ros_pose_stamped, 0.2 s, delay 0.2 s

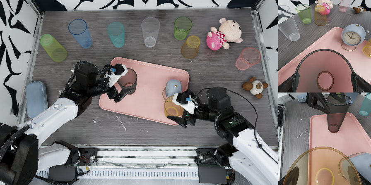R 186 -106 125, 28 82 -50, 95 -33 0, 81. L 299 82 126, 42 -76 -50, -88 -48 -1, 90. Camera 2 1 873, 31 3 -95, 0 -100 -3
right_pose: {position: {x: 0.1861, y: -0.1064, z: 0.1253}, orientation: {x: -0.706, y: -0.503, z: -0.406, w: 0.289}}
right_gripper: {position: 0.0809}
left_pose: {position: {x: 0.2990, y: 0.0825, z: 0.1259}, orientation: {x: 0.745, y: -0.444, z: 0.431, w: 0.250}}
left_gripper: {position: 0.0900}

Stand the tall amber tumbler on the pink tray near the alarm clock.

right_pose: {position: {x: 0.1856, y: -0.1057, z: 0.1210}, orientation: {x: -0.704, y: -0.505, z: -0.405, w: 0.291}}
right_gripper: {position: 0.0747}
left_pose: {position: {x: 0.3069, y: 0.0688, z: 0.1188}, orientation: {x: 0.749, y: -0.437, z: 0.433, w: 0.246}}
